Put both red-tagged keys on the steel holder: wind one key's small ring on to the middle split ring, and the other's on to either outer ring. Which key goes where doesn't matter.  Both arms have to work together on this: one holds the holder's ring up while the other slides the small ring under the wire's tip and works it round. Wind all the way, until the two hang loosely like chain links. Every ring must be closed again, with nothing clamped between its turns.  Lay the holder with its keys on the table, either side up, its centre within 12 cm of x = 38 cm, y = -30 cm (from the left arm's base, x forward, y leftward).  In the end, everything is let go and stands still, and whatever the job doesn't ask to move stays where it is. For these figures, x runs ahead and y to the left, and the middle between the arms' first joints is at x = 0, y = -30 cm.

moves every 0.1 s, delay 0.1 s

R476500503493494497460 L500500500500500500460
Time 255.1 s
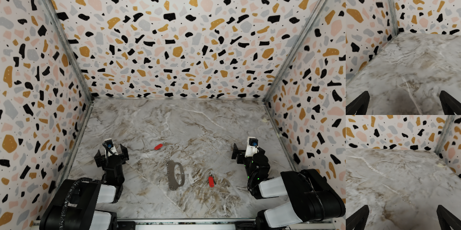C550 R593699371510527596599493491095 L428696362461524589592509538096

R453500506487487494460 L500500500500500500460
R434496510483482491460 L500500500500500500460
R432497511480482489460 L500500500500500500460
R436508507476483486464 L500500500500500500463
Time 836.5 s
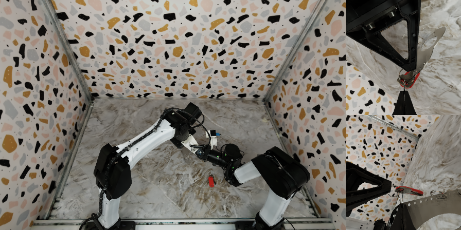C550 R519686360409503541517594530002 L516680364519594530428534440002

R490497495488492506500 L491501493491508506500
R490498494487492506500 L491501492491508505500
R490498494487492506500 L490502492490509505500
R490499493486492506500 L490502491490509504500
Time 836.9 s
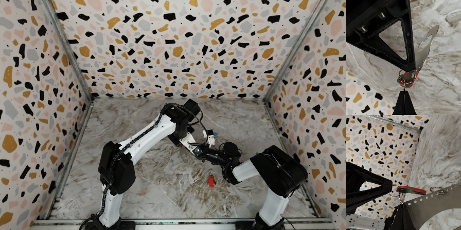C550 R517686359407503535510598519002 L513680364516596522424526440002

R490498493487492505500 L490502492489509503500
R490498493487492505500 L490502491489508503500
R490497493488492504500 L491501492490508502500
R491498493489492504500 L492501493490508502500
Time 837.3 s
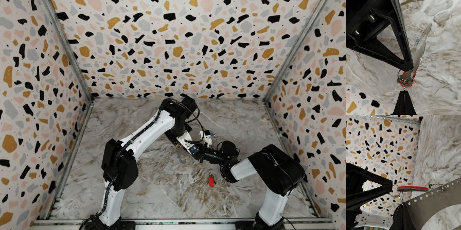C550 R514686358405502530504600507002 L511681363515598512421519442002

R492499493491493503500 L493501494492507501500
R493499494492494503500 L494501495493506501500
R494499494495495502500 L495501495495505500500
R495498495497496501500 L497500497497504500500
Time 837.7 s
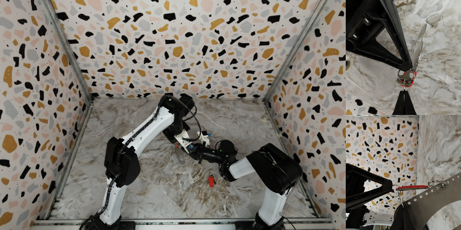C550 R512686358404502527502600498002 L509681363515599506419515443002

R497498495499496501500 L498499497498503500500
R497498496500496501500 L499499497498503500500
R498498496501497501500 L500499497498503500500
R498498496501497501500 L500500498499503500500
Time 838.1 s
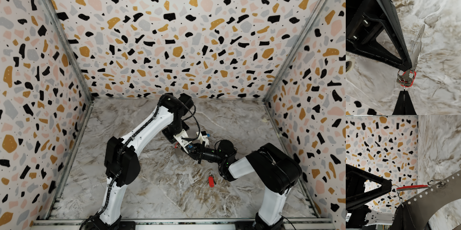C550 R512686357403502526501600497002 L509681363515599505419515443002

R499497496 L500500498499503500500
R499497497 L500499498
R499497498
R499498499
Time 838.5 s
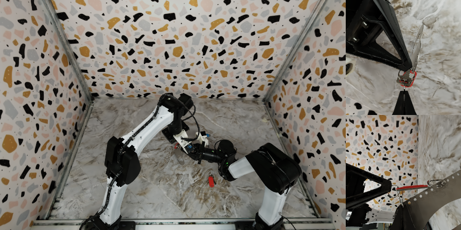C550 R512686357403502524501600497002 L509681362515599503418514445002

hold
hold
hold
hold
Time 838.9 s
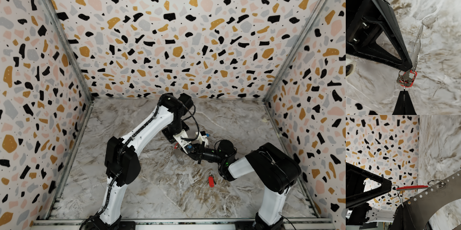C550 R511685356403501523501600498002 L509681362515599503418514445002

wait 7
L501501501
L501502501
L500502501
L500502500
L500503500
L500503500
L500503500
L500503500
L500503500
L500503499
